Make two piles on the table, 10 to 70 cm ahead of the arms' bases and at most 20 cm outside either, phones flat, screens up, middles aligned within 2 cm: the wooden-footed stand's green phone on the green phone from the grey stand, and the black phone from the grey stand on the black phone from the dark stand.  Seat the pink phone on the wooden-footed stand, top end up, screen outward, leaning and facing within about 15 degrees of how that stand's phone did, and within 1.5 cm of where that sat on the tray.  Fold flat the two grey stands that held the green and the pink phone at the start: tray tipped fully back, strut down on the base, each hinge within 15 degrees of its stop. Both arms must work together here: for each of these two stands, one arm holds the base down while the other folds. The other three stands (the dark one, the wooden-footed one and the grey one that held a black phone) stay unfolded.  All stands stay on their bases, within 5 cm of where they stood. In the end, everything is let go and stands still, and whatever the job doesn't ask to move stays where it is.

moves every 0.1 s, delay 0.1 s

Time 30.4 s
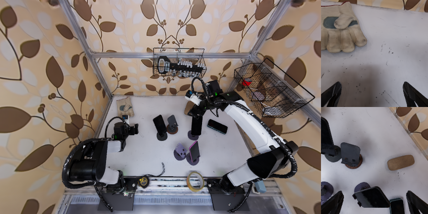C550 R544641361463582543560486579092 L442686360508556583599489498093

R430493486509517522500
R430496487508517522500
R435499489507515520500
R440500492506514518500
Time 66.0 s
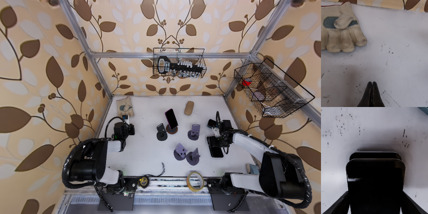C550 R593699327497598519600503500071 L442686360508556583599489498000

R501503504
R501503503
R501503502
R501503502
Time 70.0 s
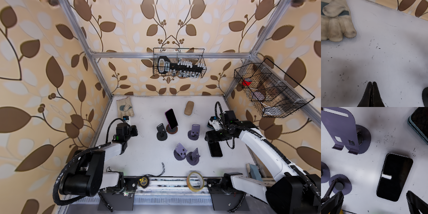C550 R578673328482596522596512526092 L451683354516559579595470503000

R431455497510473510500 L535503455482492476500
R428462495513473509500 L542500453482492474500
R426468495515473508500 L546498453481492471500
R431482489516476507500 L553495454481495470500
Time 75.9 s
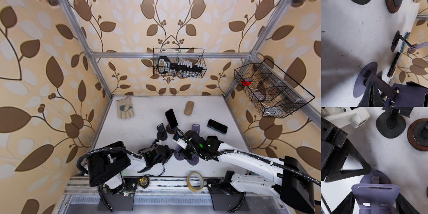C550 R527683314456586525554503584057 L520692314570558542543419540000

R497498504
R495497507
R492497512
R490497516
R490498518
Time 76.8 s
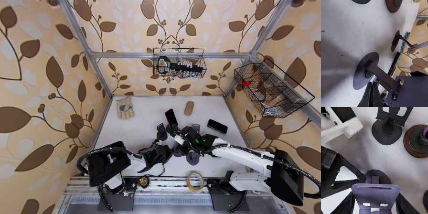C550 R524683319457587525555503584057 L520692313570558542543419540000

R496499506
R496499505
R497499504
R497499504
R497499504
R497499504
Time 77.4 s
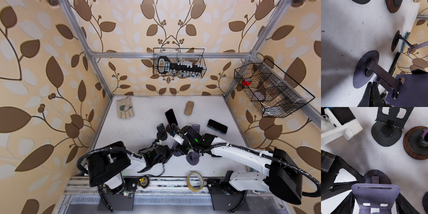C550 R524683320457586525554503584057 L520692313570558542543419540000

R497499503
R498499502
hold
hold
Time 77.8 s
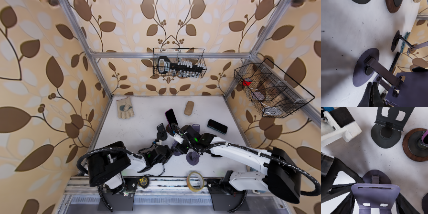C550 R523683321456586525554503584057 L520692313570558542543419540000

hold
L501505500
L502512501
L501515501
L501513501
L502507501501499497500
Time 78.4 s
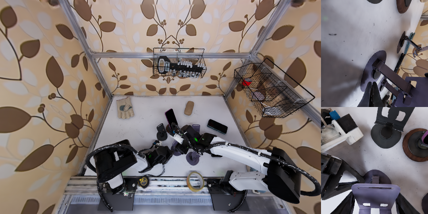C550 R523683321456586525554503584057 L519697313569560541545421541000

L503503502501499496500
L497508499499499500500
L491515495497500505500
L482529490494500512500
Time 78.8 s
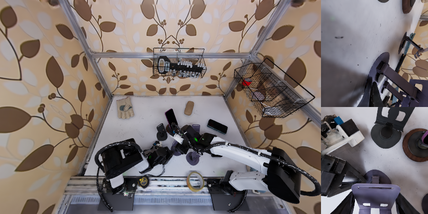C550 R523683321456586525554503584057 L520699314570558542543419541000

L474542486491500518500
L475541486491500517500
L475540486491501517500
L475540486490501517500
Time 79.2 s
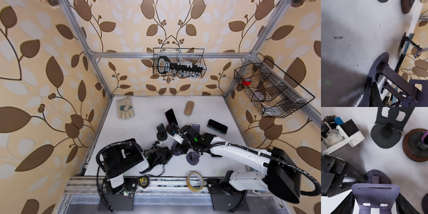C550 R523683321456586525554503584057 L520699314570557543542419540000

L474540485490501517500
L474540485490501517500
L474540485490501517500
L474540485490501517500
L474540485490501517500
R514511489489497484490 L474540485490501517500
R528523478479494468490 L474540485490501517500
R531523477476491462490 L474540485490501518500
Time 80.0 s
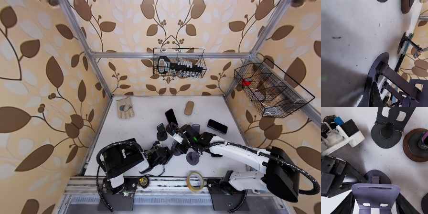C550 R523683322459588523553503585057 L520699314570557543541418540000

R536523472476489461490 L473541485490501518500
R536521472478489462490 L473542484490501518500
R535517475480488463490 L473542484490501518500
R532514478482488463490 L473541485490501518500
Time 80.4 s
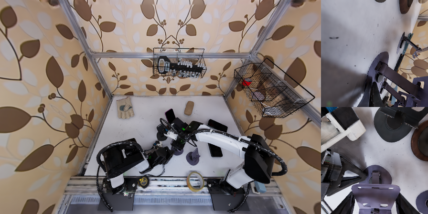C550 R522685322479598506547505588057 L520699314570556543541418540000

R529512480484487464490 L473541484490501518500
R515514488493489482490 L473541484490501518500
R502516495501491500490 L473541484490501518500
R509517492503494508490 L474541485490501518500
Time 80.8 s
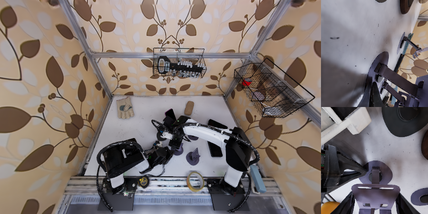C550 R522686321497600496540505592057 L520699314570556543541418540000

R514517490504495511490 L474540485490501518500
R520520486502497510490 L474539485490501518500
R526522483500498508490 L474539485490501518500
R544530472492499490490 L474539485490501518500
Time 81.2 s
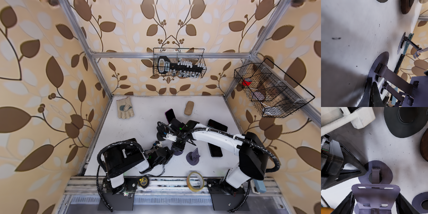C550 R524687320485599503536503593057 L520699314570557543542418540000

R563537461484500473490 L474539485490501518500
R559538463481500466490 L474539485490501518500
R558539464480500462490 L474539485490501518500
R554541467480500461490 L474539485490501518500
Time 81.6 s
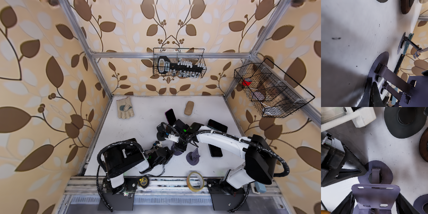C550 R525687320479598504534503594057 L520699314570557543542418540000

R551542470482501462490 L474539485490501518500
R543545474484501467490 L474539485490501518500
R533544479487501473490 L474539485490501518500
R527540482489501480490 L474539485490501518500
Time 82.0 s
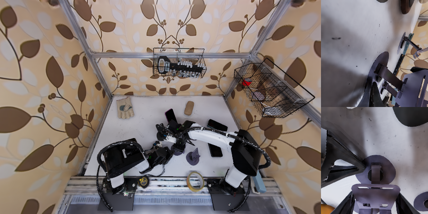C550 R528692319497600498534503594057 L520699314570557543542418540000

R523535484492501486490 L474539485490501518500
R521531485493500489490 L474539485490501518500
R519531485494500491490 L474539485490501518500
R519530485494500491490 L474539485490501518500
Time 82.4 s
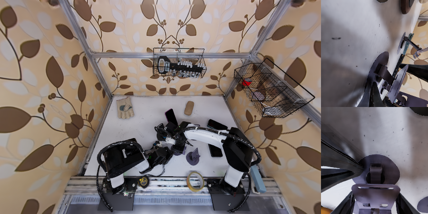C550 R529696319503600496534503594057 L520699314570557543542418540000

R519529485494500491490 L474539485490501518500
R518526485494500491490 L474539485490501518500
R518525485494500491490 L474539485490501518500
R510514492497500496490 L474539485490501518500
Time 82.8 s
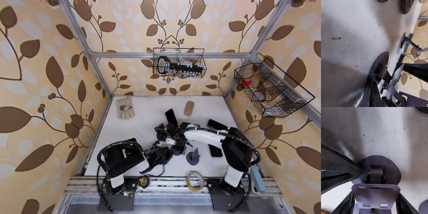C550 R529697318503600496534503594057 L520699314570557543542418540000

R501503498501500501490 L474539485490501518500
R501504498 L474539485490501518500
R501504498 L474539485490501518500
R501504498 L474539485490501518500
R502504498 L474539485490501518500
R502504498 L474539485490501518500
R501504498 L474539485490501518500
R501504498 L474539485490501518500
R501504498 L474539485490501518500
R501504498500500501518 L474539485490501518500
R501504498500500501518 L474539485490501518500
R501504498500500501516 L474539485490501518500
R507504493 L474539485490501518500
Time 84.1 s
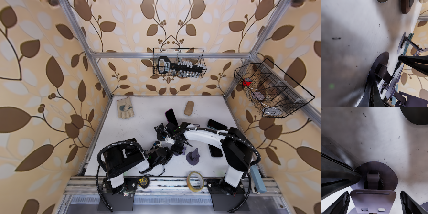C550 R527698320499600499535501594074 L520699314570557543542418540000

R509502490497500497500 L474539485490501518500
R508500492497500497500 L474539485490501518500
R506498494498500497500 L487517492495501509500
R505497495 L500495500500500500500
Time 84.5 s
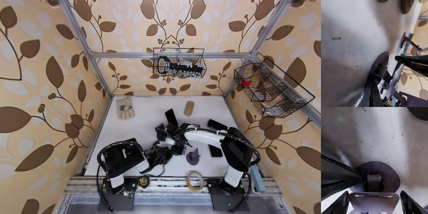C550 R528699319500600498535502594074 L520699314570557543542418540000

R509485492497501497500 L489493496499501502500
R513474489496502496500 L477492492497501505500
R513454495492510498500 L475485493497500506500
R510440502489518499500 L481479496499499506500
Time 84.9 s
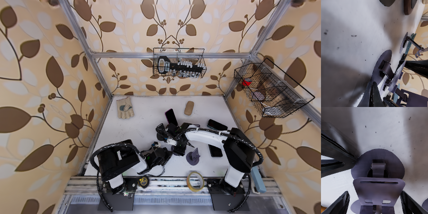C550 R532696316504600494536505593074 L516698312568560542544421542000

R509431515491527504500 L495473499502499504500
R514430519494532506500 L503473498504500504500
R527437507498531508500 L514472496507501504500
R535442497503529509500 L524468493510503502500
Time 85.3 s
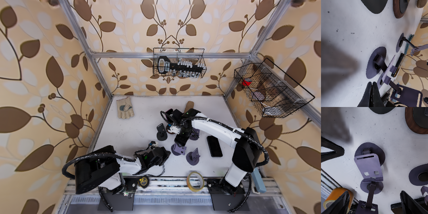C550 R533675323495599489558511581074 L514692310566562543547422542000

R544455478509523509500 L529471491512505501500
R548468467512519509500 L531474490514507501500
R547488458515514509500 L534480489515509502500
R541499461520511510500 L538486487516511503500
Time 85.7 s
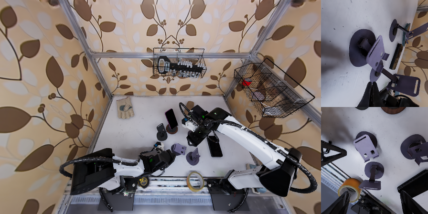C550 R546661318484599499573512567074 L521687305567561543551420532000

R527511471523507510500 L541491489516512503500
R514515482526505511500 L544492492517513501500
R496521495523500510500 L545493497515512500500
R485524502521497510500 L544494500513510498500
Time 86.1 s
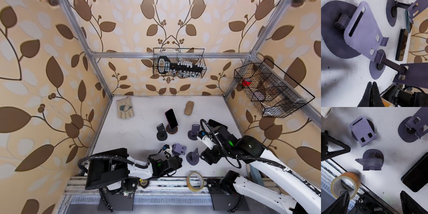C550 R559664300472594521576508564074 L532691299568562540562423514000

R482524508514497506500 L537495504510507498500
R484524510509498503500 L531496506508505497500
R487511514507500502500 L521492507506503496500
R489502514507501503500 L516487505505502495500
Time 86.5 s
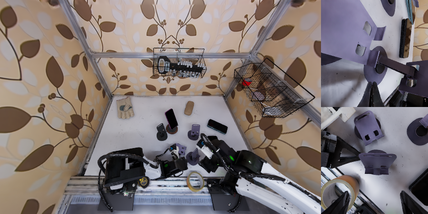C550 R557675297468591527572505569074 L540696299568562539566425504000

R490495513507501503500 L513482505504501495500
R492495511506501503500 L513482505504501495500
R494496510505501502500 L512483504503501495500
R494497510504501502500 L511483504503501495500
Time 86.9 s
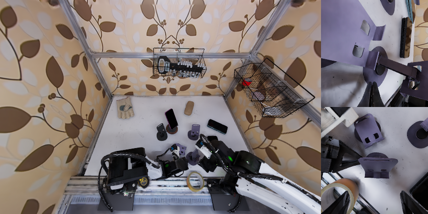C550 R556675298466589530572504569074 L541696299569561539566425503000

R495497508503501501500 L509485504503500495500
R497499506 L506489503502500497500
R499499503 L504492502
L502494502
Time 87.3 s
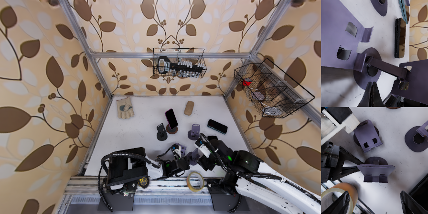C550 R555674301466588532573503569074 L543693300571558540564423500000

L500496501
L499498500
L499498500
hold
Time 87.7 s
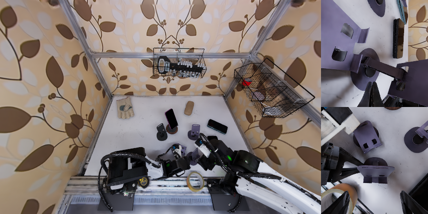C550 R555674301466588533573503569074 L544693300571558540563422500000

hold
hold
L499502500
L499502500
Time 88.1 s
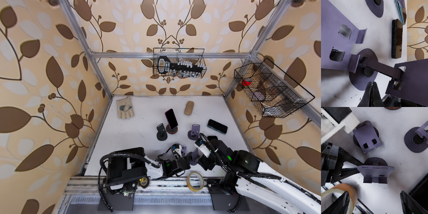C550 R555674301466588533573503569074 L544692300571557540563422500000

L499502499
L499502499
L499502500
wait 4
R495505507501501501505 L499507501499501501500
R490511513502501502505 L499512502
R488516515502501502500 L499516501
R489520513 L499521500
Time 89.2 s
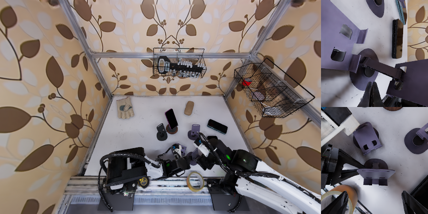C550 R553675302466588533573503568078 L544692300571557540563422500000

R492520510 L499522499
R494518508 L499520499
R496516507 L494522497498503504500
R497515505501500500500 L488526496497503508500
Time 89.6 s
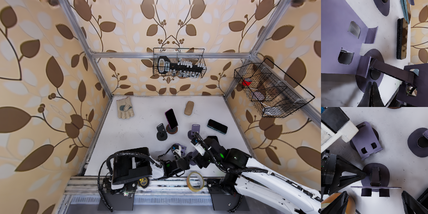C550 R551681305467588532574503568078 L544696300571558540563423500000

R498513504 L480538493496503514500
R499513502500500499500 L473549491495503519500
R501512501 L476545492495503517500
R501509500 L477542492495503515500
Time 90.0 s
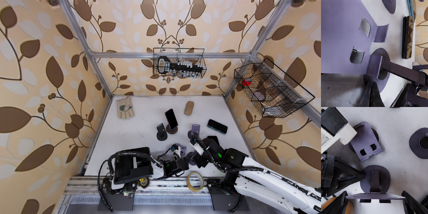C550 R551683306467588533574503567078 L543699300569561539566425501000

R501508500 L478541492495503515500
R502508499 L477541492496503515500
R502508499 L477540492496502516500
R502508499 L477541492496502516500
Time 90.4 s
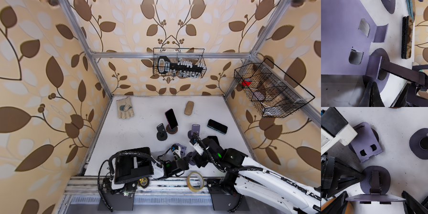C550 R550683306466588533574503567078 L543699300570560539565424500000

R501507499 L477541492495503516500
R500503500 L477540492495502516500
L476540492495502516500
L476540492495502516500
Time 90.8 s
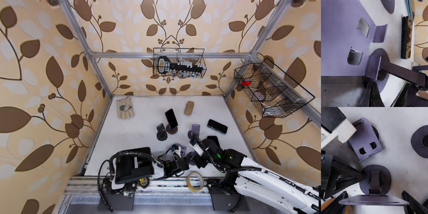C550 R551685305467589532574503567078 L543699300570560539565424500000

L476540492495502516500
L476540492495502516500
R501501500499499499460 L476540492495502516500
R501501500499499499460 L476540492495502516500
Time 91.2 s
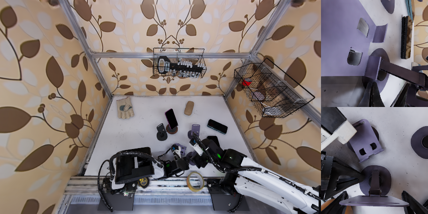C550 R551685306467588533574503568069 L543699300570559539565424500000

R501501500500500500460 L476540492495502516500
R501500500500500500460 L475540492495502516500
R501500500500500499460 L475540492495502516500
R501501500500500499460 L475540492495502517500
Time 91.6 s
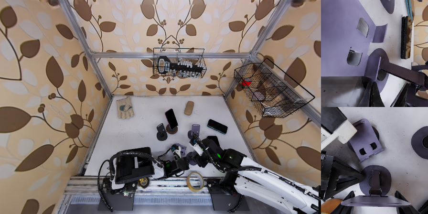C550 R551685306466589532573503568057 L544699300570559539565424500000

R511508489487495487490 L475540492495502517500
R521515478474490475490 L475540492495502516500
R523511477470487470490 L475540492495502517500
R526509475470486468490 L475540492495502517500
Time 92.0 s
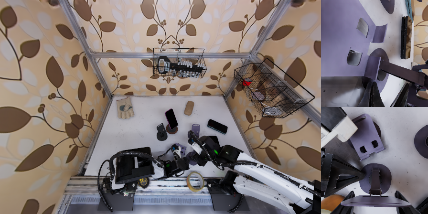C550 R551685306473594523570503571057 L544699300570559539564424500000

R526507476474486471490 L475540492495502517500
R526506478476486471490 L475540492495502517500
R520505483478488473490 L475540492495502517500
R515504488481489475490 L475540492495502517500
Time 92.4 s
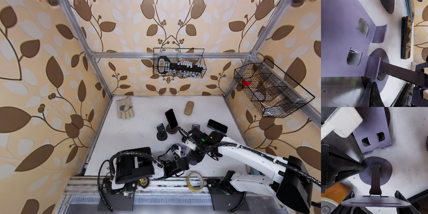C550 R551685305492600502562504579057 L544699300570559539564423500000

R515504488486492480490 L475540492495502517500
R516504487490495485490 L475540492495502517500
R509501494498497496490 L475540492495502517500
R501499500503498503490 L475540492495502517500
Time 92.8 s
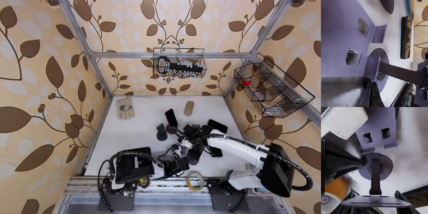C550 R551686305503600493557504582057 L544699300570559539564423500000

R501499500503498503490 L475540492495502517500
R500499499503499502490 L475540492495502517500
L475540492496502517500
L475540492496502517500
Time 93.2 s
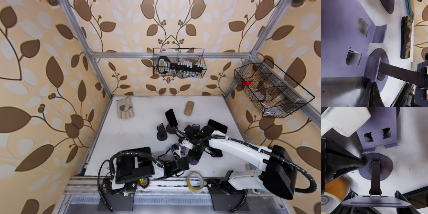C550 R551686305502600494556504583057 L544699300570559539564423500000

L475540492496502517500
L475540492495502517500
L475540492495502517500
L475540492496502517500
L475540492496502517500
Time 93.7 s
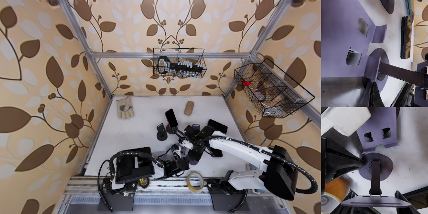C550 R551686305501600495556504583057 L544699300570559539564423500000

L475540492495502517500
L475540492495502517500
L475540492495502517500
L475540492496502517500
L475540492495502517500
L475540492495502517500
L475540492495502517500
L475540492495502517500
L475540492495502517500
L475540492496502517500
L475540492495502517500
L475540492495502517500
R500499501500500500518 L475540492495502517500
R500499501500500500518 L475540492495502517500
R500499501500500500516 L475540492496502517500
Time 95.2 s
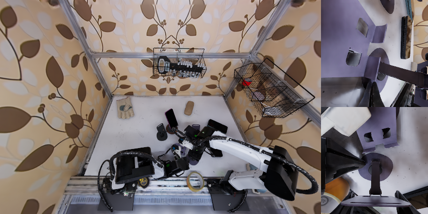C550 R551686305502600496556503583066 L544699300570559539564423500000

L475540492496502517500
R498502498 L475540492495502517500
R498501498 L475540492495502517500
R493501502504499510500 L475540492496502517500
R488500505510498519500 L475540492496502517500
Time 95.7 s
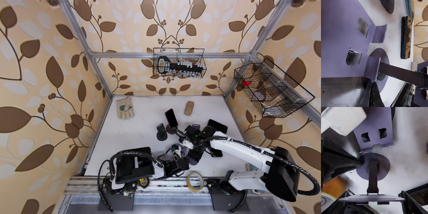C550 R551685306501600498556501583074 L544699300570559539564423500000

R487498505515497527500 L475540492495502517500
R487495505518497532500 L475540492495502517500
R488496505518497530500 L475540492496502517500
R490498503516497528500 L475540492495502517500
